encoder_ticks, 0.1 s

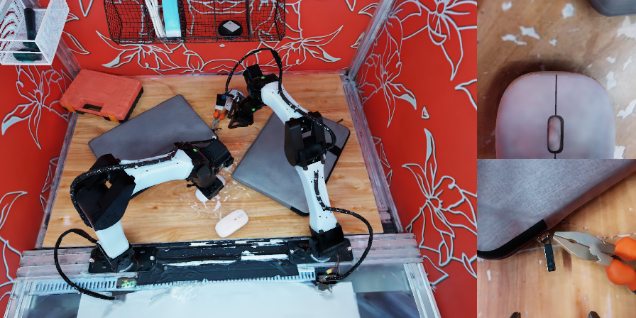R joints 19 141 124 -59 -35 -65, 467 -43 62, 0 61 -80, 100 -2 -1, 41. L joints -49 104 66 -43 0 -1, 221 39 21, 9 -10 -99, -75 -66 0, 57. Camera -155 -31 916, 48 -3 -88, -5 -100 1
2267,3648,3464,1379,1655,1310,41,1493,3232,2796,1556,2046,2037,57

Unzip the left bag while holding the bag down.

2267,3648,3464,1379,1655,1310,41,1492,3234,2793,1545,2044,2040,72
